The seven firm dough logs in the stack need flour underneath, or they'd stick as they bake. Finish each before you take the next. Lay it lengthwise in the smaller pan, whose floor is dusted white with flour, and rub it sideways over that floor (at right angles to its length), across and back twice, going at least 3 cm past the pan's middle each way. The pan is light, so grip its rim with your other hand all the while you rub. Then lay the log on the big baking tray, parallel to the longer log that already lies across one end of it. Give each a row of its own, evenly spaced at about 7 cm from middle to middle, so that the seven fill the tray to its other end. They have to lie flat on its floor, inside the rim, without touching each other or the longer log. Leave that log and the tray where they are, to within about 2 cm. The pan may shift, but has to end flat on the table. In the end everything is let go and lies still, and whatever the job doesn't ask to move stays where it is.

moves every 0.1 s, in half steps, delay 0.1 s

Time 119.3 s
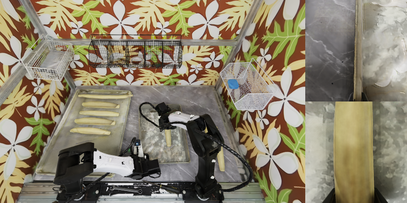C551 R521718375507593535600491503038 L483714328497572569599495509009

R358508474487500506490 L475530487489502515492
R385510474484506503490 L475530487489504515492
R429510478484508501490 L475530487489504515492
R457510479486508499490 L475530487489504515492
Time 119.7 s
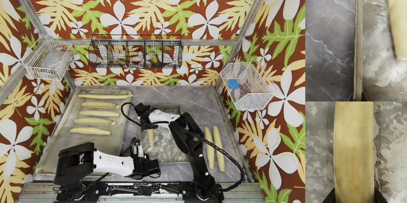C551 R495718375504594534600493507038 L483714328497572569599495510009

R544504471486506499490 L475530487488504516492
R615498469485502498490 L475530487488504516492
R659498467483500499490 L475530487488504516492
R683496476483500496490 L475530487489504518492
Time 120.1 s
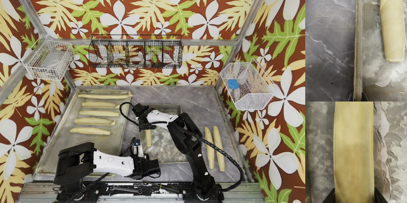C551 R498718374503594533600495505038 L483714328497572569599495510009

R659500489486498499490 L474530486489504518492
R627502491490492501490 L474530486489504518492
R580500490490490504490 L472530487489502518492
R553500487490490504490 L472530487489502518492
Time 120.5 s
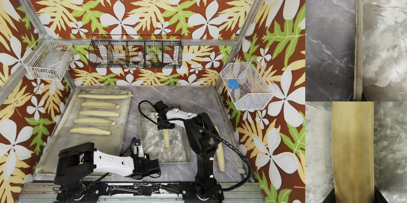C551 R524718373507596527600492501038 L483714328498572569599494509009

R469504493490492504490 L471530486489502518492
R398510495490492504490 L471530486489502518492
R357510494490496504490 L471530486489502518492
R334512483491496505490 L471530486489502518492
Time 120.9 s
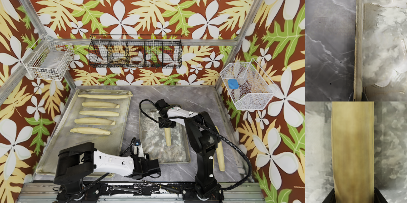C551 R521718376508596526600491503038 L483714328498572569599494510009

R360510470488502505490 L471530486489502518492
R383510468486506505490 L472530487489504518492
R426510475484508503490 L472530487489504518492
R455510476484508501490 L472530487489504518492
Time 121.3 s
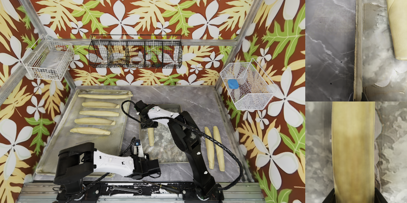C551 R496719375505596526600493507038 L483714328497572569599494510009

R502494469492506500490 L475524487488504516492
R529480466499502501490 L481516488489504515492
R532482466499500501522 L485510489489504512492
R526482472497500500522 L488504489491504511492
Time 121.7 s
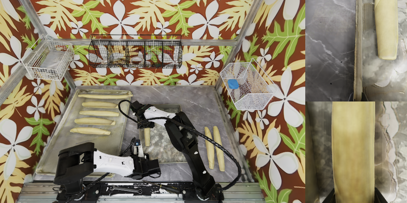C551 R493718373505597526600493504038 L483714328497572569599494510009

R511484488499500501520 L491500490491504508535
R509494489 L492496491491504508534
R500444497498498504500 L505466493493504501524
R491390505504498507500 L520436495495502491500
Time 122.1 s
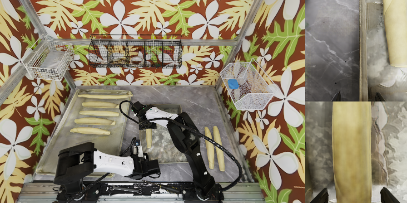C551 R495717372506596526600493504058 L482714328495572569600498509041

R531364483503500506500 L519410497495502491500
R577362455501502501500 L518386500499500487500
R643412420501506499495 L521382535495500488512
R682466409503510497495 L522390569490502492512
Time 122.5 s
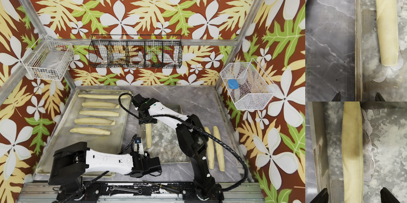C551 R497697371501595532600498503058 L483706327496574567600498508044

R699504413507510499500 L529426613483502496507
R684506429515508502500 L535456641477504502500
R666498442522506507500 L543476647474510501500
R660494448525504507500 L546482644472514501500
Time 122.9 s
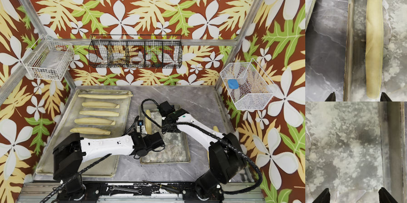C551 R531695356507593535600496492054 L487697346494580560599498511053

R634496458519500507500 L542472621476514497500
R607502463515494505500 L540462601479514495500
R551508479507486505500 L527466554486512494500
R512516486500484503500 L515472519490510495500
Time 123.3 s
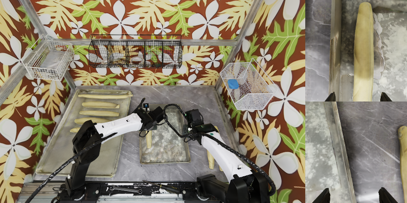C551 R556692350510588546598499481054 L492696367494587550600501509053

R489516494497482505500 L507476499496506496500
R483516493497486505500 L508474500500502494500
R486518491495488507500 L512470508505500490500
R486518491494490505500 L515468511505500490500
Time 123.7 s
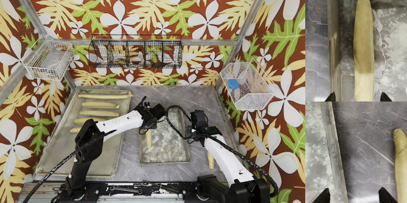C551 R557692350508587548599499485054 L492697367494589545600504505053

R490514492496492504500 L514470509505500490500
R493508495497496503500 L511474509506500492500
R497506497 L504486504503500495500
L501488504
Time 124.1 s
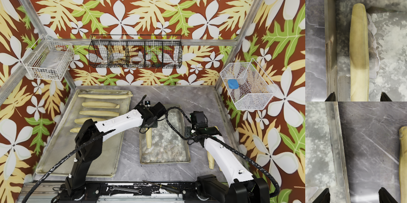C551 R556693349505588547599500489054 L493695368496589546600502505053

L501488504
L501488501
L501490501
L500492500
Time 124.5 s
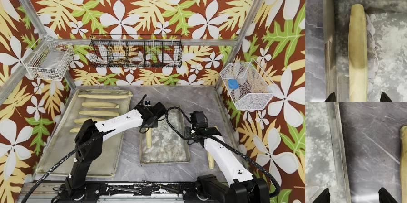C551 R556694349505588546599501489054 L494694368497589546600500505053

L499496499
L497502497
L497506497
L497506500
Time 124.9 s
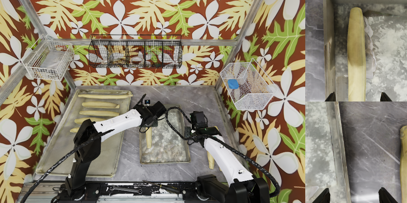C551 R556694349505589546599501489054 L494693368499588547600499505053

hold
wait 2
L505522509487498501500
L512544519475498499500
L514574528462498499500
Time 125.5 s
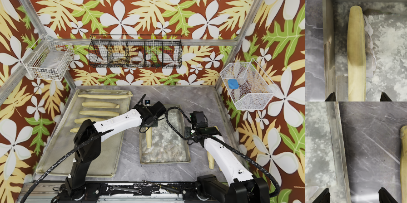C551 R556694349505589546599501489054 L495693368500589546600498505053

L504610526450498502500
L486632499453500510500
L476634473460502512500
L482602468474504510500
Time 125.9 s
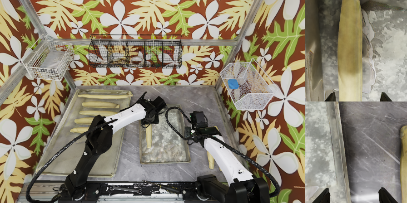C551 R556694349505589546599501489054 L495706374500596530600498508053

L491578475484502506500
L500560492491502502500
L502554496494500503500
L500550494494500505460
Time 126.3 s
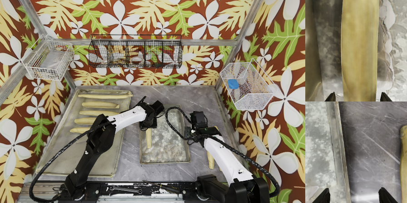C551 R556694349505589546599501489054 L493714372498597523600500507053

L497548494494500505460
L495544494494500505464
L493544493493500507465
L493544493493500507465
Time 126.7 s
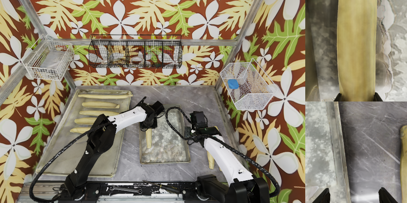C551 R556694349505589546599501489054 L494715372499597523600500507036

L493544493493500507490
L505484503500500500490
L518422514506500492490
L514380512506500492490
L509348510509498492490
L455372486501482499490
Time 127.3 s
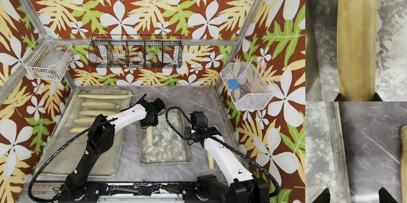C551 R556694349505589546599501489054 L496707373501597524600497507036

L401406462494466508490
L351440448491444508490
L325460453496426504490
L318470465504414502490
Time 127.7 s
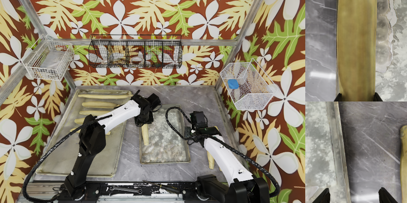C551 R556694349505589546599501489054 L484697367496598519598500520036

L328470477511410498490
L342472483516410497490
L345474483517410498490
L342478480516410499490
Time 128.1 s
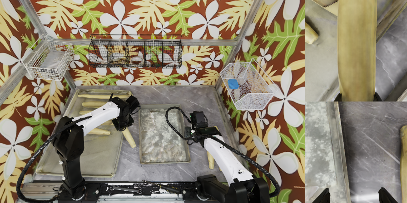C551 R556694348505589546599501489054 L455697360486598513581503559036

L338480476514412501490
L336482473513412502490
L336484470510414505490
L341492473508418506490
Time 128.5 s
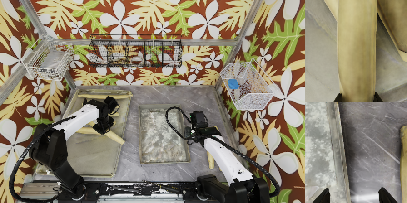C551 R556694348505589546599501489054 L428697355482598508546502589036

L347500474507422507490
L390520486504442507490
L432536494504462507490
L471524504505482506490
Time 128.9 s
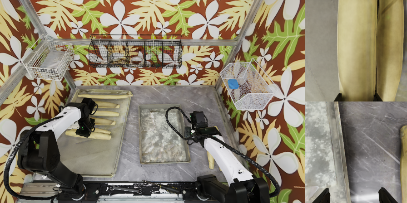C551 R556694348505589546599501489054 L406700351480598500510502600036

L490512507504492504490
L491500508503494506490
L493496504503494506490
L493496498500494506490
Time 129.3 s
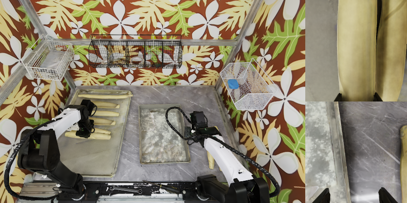C551 R556694348505589546599501489054 L405703352480598502507499600036

L490496495498494507490
L490496495497496505490
L490496495497498505490
L496496496
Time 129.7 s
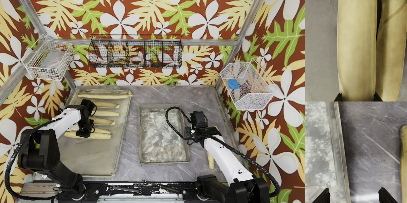C551 R556694348505589546599501489054 L405703352478598502505499600036

L497496497
L499496499
L499496501
L501496504
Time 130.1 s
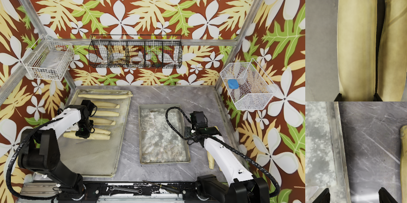C551 R556694348505589546599501489054 L404703351477597501505500600036

L501496504
L501498504
hold
hold
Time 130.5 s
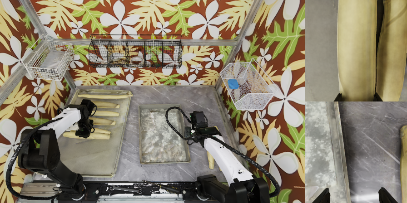C551 R556694348505589546599501489054 L404703351477597501505500600036

hold
R532500482 L500532492497500500490
R566498465503500500500 L499562484492500500490
R612494448 L501576483492500500490
R632488443501492499500 L499574487
R613490452499482499500 L501556499
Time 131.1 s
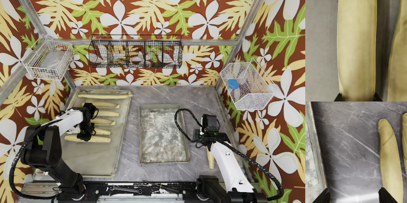C551 R570693343509588547598501479054 L404710349476597496505505600036

R581496462496474501500 L501548504507500499490
R528496483499468501500 L501534504506500500514
R499490501501470501500 L501530501504500499514
R487482512506476500500 L503528500503500497513
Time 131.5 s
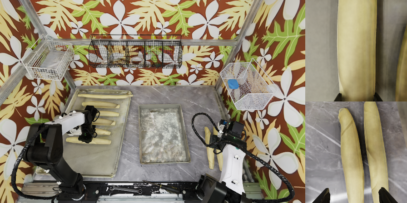C551 R586695336508590544598501479054 L404714349476597497505505600042

R489482512506484500500 L503522497
R492482510506488500500 L511472515510500496500
R495482510506492500500 L517424533520500495500
R497486508504494499500 L531398523517500495500
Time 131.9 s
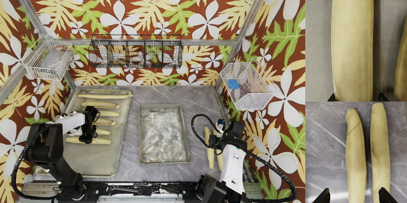C551 R585694337505589545599501486054 L404715350476597498505503600048

R497492505 L543384509513498496500
L555422475497500497500
L557462446483498499500
L537488448482496500500
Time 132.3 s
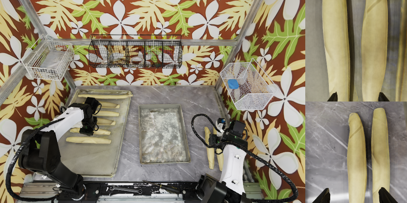C551 R585693337504589546599501488054 L411699355477597508507493600048

L518492463487494498500
L504494478493492498500
L501496486496494498500
L502496490
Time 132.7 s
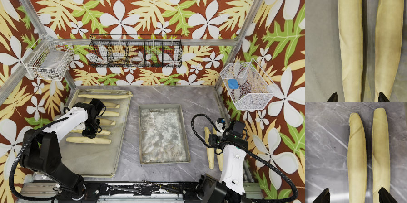C551 R584693337504589546599501488054 L414699350476597503506499600048

L503496492
L503496492
L503496495
L504498496
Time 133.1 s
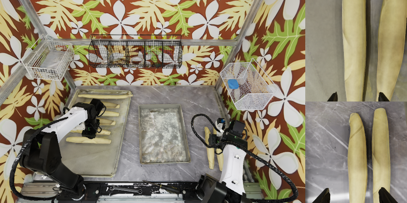C551 R584693337504588546599501488054 L414698349475597501505500600048

L504498499
L503498500
hold
hold
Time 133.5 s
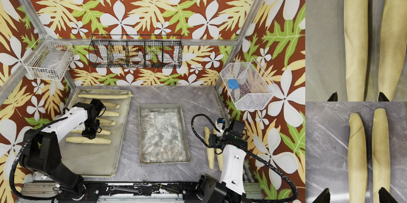C551 R584693337504588546599501488054 L414698349476597500504501600048

hold
hold
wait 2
R501534501494500503500 L501498501
R498570504488498505500 L501496501501502499500
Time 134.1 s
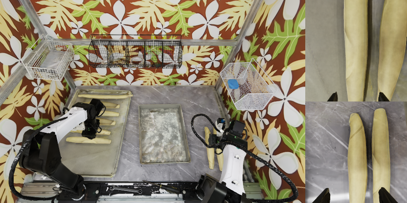C551 R584693338504588547599501488054 L414698349476597501504500600048

R501602510486498505500 L501496501
R501620513484498503500
R505604512492500500500
R509582513
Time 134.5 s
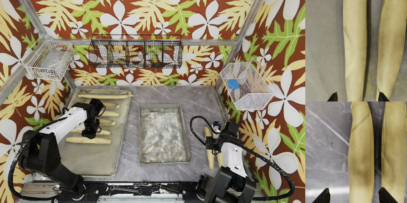C551 R583707338500592538599504490054 L414697349477597502504499600048

R509560510504502496500
R508548506
R505538503
R501536499
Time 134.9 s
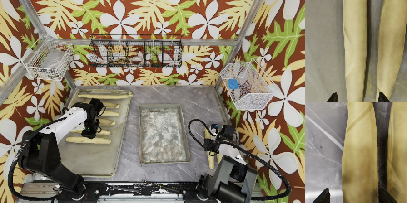C551 R585715340501592540600503491054 L414697349477597502504499600048

R499534493497502500460
R498532489496502501460
R489528485496500504460
R489528485496500504460
